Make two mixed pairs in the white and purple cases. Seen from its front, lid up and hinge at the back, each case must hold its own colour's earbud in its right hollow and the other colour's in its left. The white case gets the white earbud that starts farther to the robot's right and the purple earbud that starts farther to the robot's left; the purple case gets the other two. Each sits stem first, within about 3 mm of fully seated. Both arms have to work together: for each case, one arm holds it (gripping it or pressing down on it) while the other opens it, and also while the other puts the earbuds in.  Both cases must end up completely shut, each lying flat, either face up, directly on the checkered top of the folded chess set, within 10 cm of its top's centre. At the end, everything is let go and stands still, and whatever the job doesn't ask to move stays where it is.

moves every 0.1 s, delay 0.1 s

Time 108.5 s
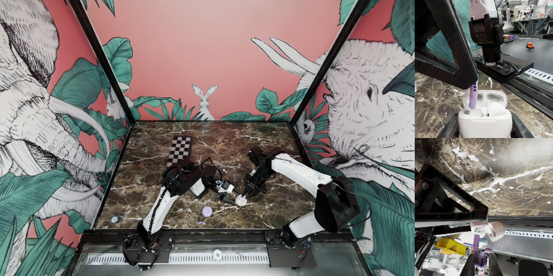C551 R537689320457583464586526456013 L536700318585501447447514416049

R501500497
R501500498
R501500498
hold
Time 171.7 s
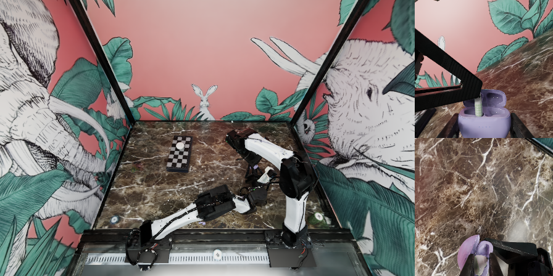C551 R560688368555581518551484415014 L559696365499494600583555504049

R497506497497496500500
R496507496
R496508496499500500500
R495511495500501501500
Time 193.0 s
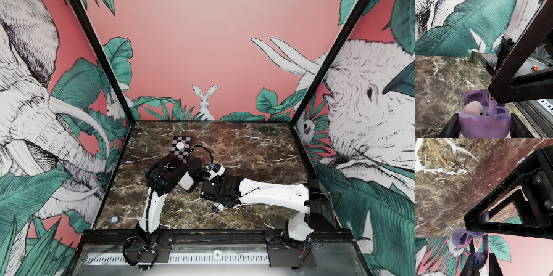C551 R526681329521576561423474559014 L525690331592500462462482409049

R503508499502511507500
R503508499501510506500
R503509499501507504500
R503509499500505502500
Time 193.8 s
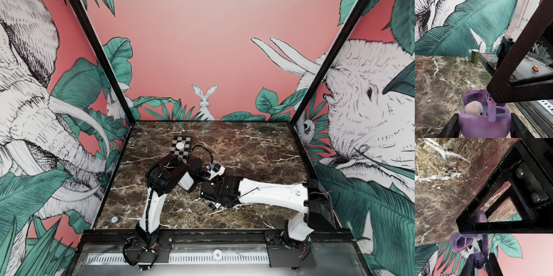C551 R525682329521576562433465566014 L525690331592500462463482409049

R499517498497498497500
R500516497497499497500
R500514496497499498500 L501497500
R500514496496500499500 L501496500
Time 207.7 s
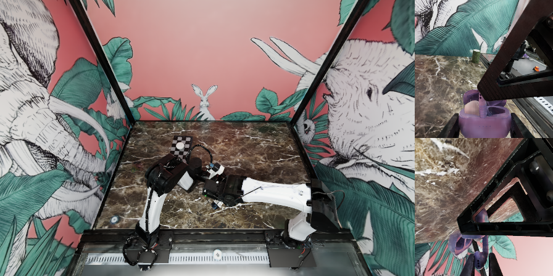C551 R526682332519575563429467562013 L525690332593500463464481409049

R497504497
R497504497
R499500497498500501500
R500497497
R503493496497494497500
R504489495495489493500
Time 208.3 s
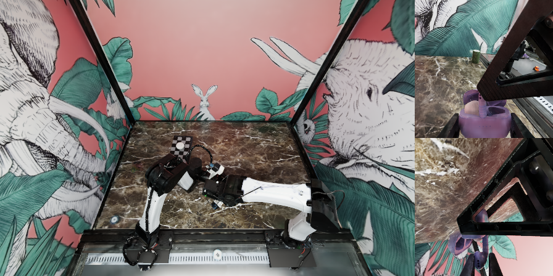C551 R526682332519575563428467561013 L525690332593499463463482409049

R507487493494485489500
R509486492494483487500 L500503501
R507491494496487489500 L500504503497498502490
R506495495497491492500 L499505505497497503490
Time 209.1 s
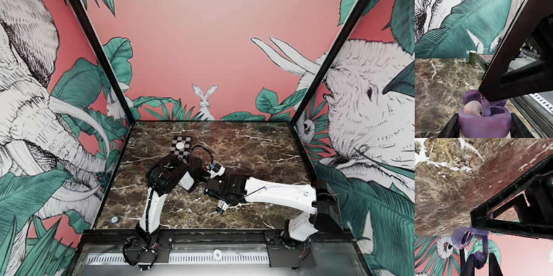C551 R527681330517578560416480550013 L525689330591499460460484410049

R505495499501499497500 L499502502
R505495499501499497500
R505495499502499497500
R504495499
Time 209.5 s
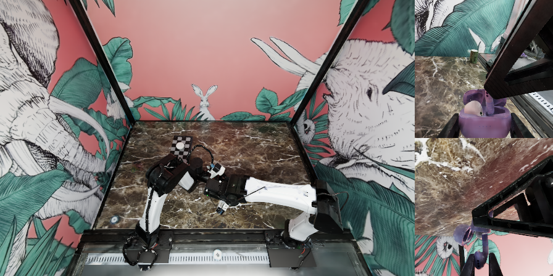C551 R527681330518578560415481550013 L525690331592500461461482409049

R503495500
R503495502
R502495503
R501496502
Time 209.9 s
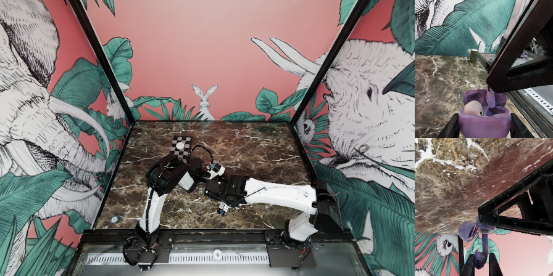C551 R528681329519577560414483549013 L525690331592500461462481410049

R500497502
R500497501
R500498501
hold
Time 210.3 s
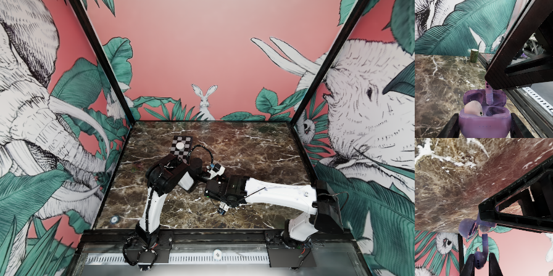C551 R528680330519577561414483549013 L525690331592500461462481410049

hold
hold
hold
R498501498500502502500
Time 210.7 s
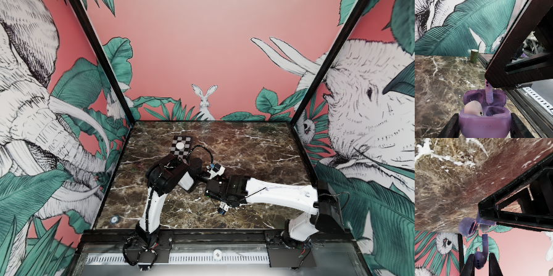C551 R528680330519577562414482549013 L525690331592500461462481409049

R498502496500503503500
R497504496500503503500
R496506497500503502500
R496507497
R496508498
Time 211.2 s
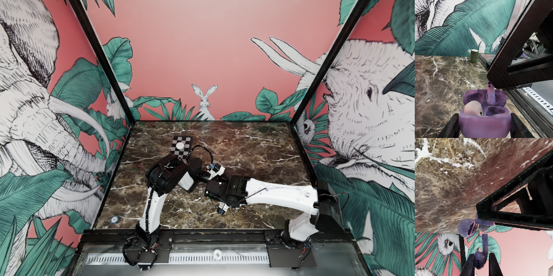C551 R528680329518577562416480550013 L525690331592500461462481409049

R496509498
R496511499
R495512499
R495513499
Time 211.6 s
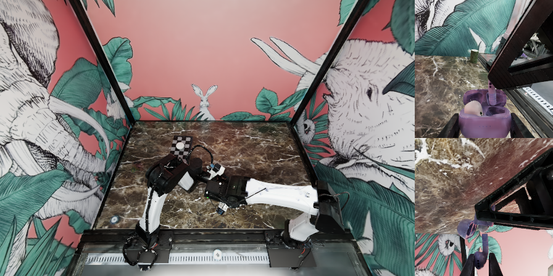C551 R528680329518577562416479551013 L525690331592500461462481409049

R496513498499501500500
R497513498499502501500
R497512498500505503500
R497510499501508506500
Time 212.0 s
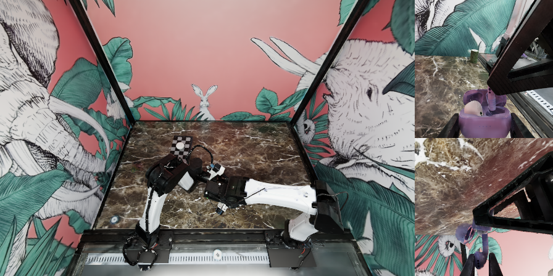C551 R527681329518577562417478551013 L525690331592500461462481409049

R497510499502511508500
R497510499502512509500
R498510499502512508500
R498510499501512508500
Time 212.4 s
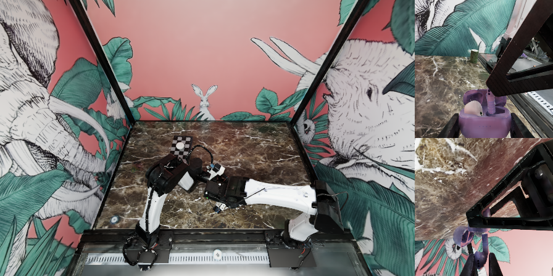C551 R527681329517576562423471557013 L525690331592500461462481409049

R498510499501510507500
R497510499501509505500
R497511499500506503500
R497512499500504501500
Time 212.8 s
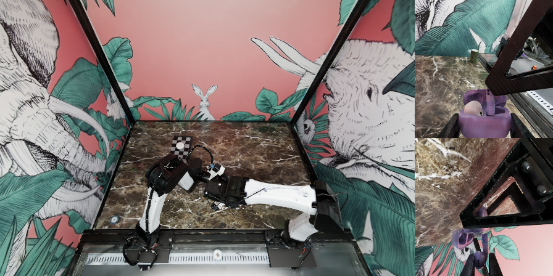C551 R527681329517576562431464563013 L525690331592500461462481409049

R497512499499502500500
R496513499499500499500
R496515498498498497500
R495518498498497496500
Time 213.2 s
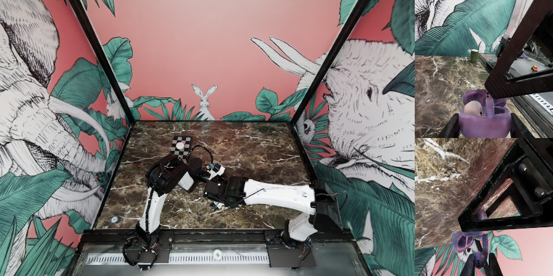C551 R526682329517576562433463564013 L525690331592500461462481409049

R495517498498497496500
R495516498498498496500
R495515497497498497500
R495515497497498498500 L501499500
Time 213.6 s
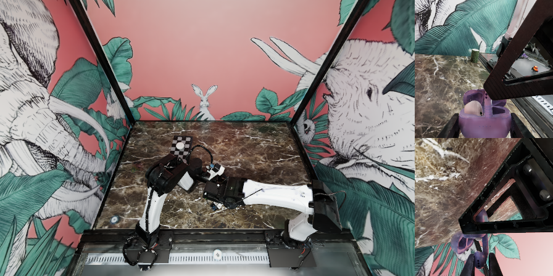C551 R526682330518575563431463563013 L525691331593500462463480409049

R495515496496498498500 L501498500
R495515496496499499500 L501498500
R496514496496499499500 L501498500
R500500500500500500500 L501497500
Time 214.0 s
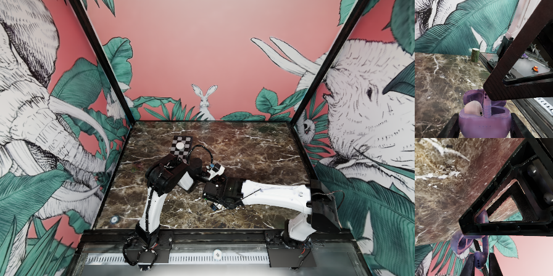C551 R526683330519574564430464562013 L525691331593500462463479409049

R500500500 L501497500502500498490
L501497500
R499501499 L501497500
R498502498 L500498500
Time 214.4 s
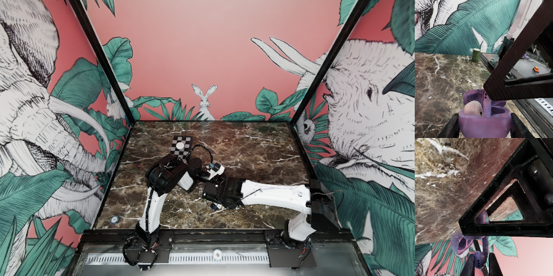C551 R526683331520573565430464562013 L525691332593500463464479409049

R498503498
R498503498
R497503497497500502500
R498503497497500502500
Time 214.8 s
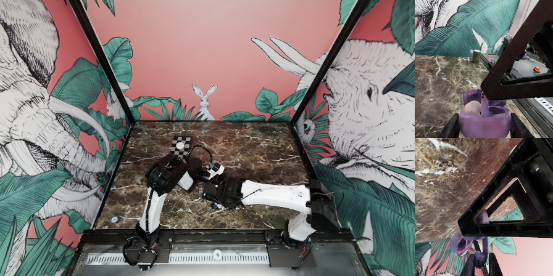C551 R527682331520572566430464561013 L525690332593499463464481409049

R498503497497500501500
R498503497497500501500
R498503497
R498502498
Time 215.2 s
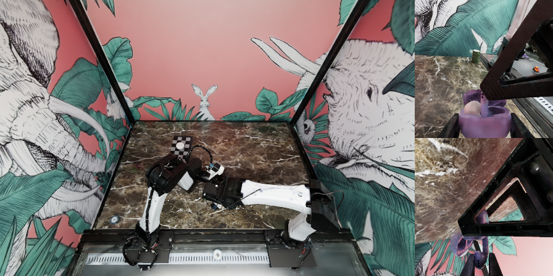C551 R527682331520573566430464561013 L525690331593499463463481409049

R498502498
R499502498
R499502499
R500499499
R501497499
R502495497498497498500
R501494495497493496500
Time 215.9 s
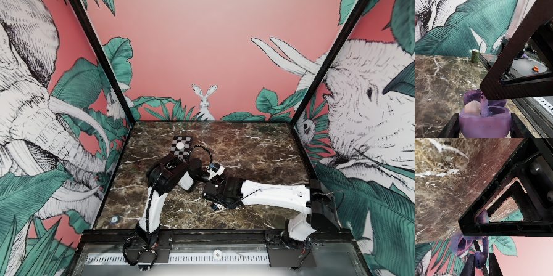C551 R526683331520573565430464561013 L524690331593499462463481409049

R502493494496490492500
R502493492496488490500
R502492496499489490500 L500502499
R502493497500491491500 L500503500
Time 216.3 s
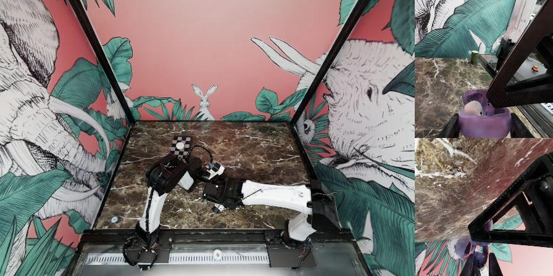C551 R526683329519576563423471557013 L525689331592499461461483409049

R502493498501493494500 L500503501
R502494498501495495500 L499503501
R502494498501497496500 L499503501
R502494498502498497500 L499503501
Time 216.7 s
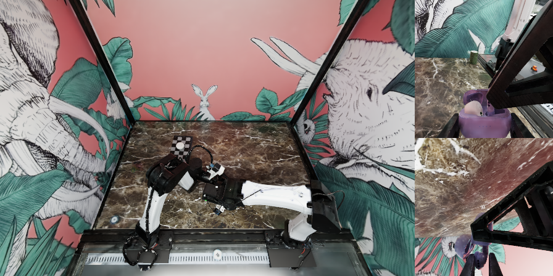C551 R526683329519575563419475553013 L525690331592499461461483409049

R502494498502498498500 L500502501
R502493500502499498500
R502493501
R502494502
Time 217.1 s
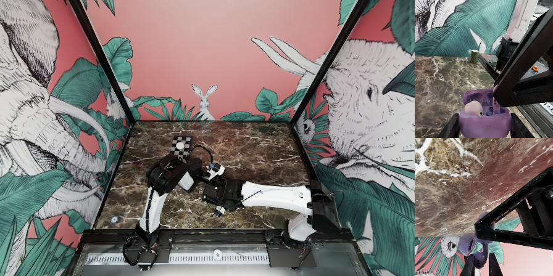C551 R526683328519576562418477552013 L525690331592499462462482409049

R501494502
R501494502
R501495502 L499500498
R501496503 L499500497
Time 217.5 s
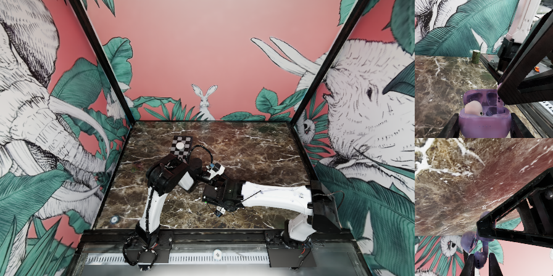C551 R526683328519576562418478552013 L525690331593499463463481409049

R501496503 L499500498
R500496503 L499500498
R501496503 L499500498
R501497502 L499500498
R501499501
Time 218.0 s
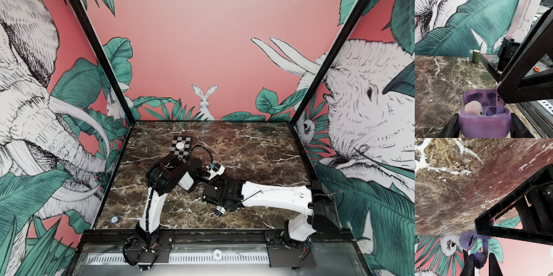C551 R526682328519575563418477552013 L525690331593499463463481409049

hold
hold
hold
hold
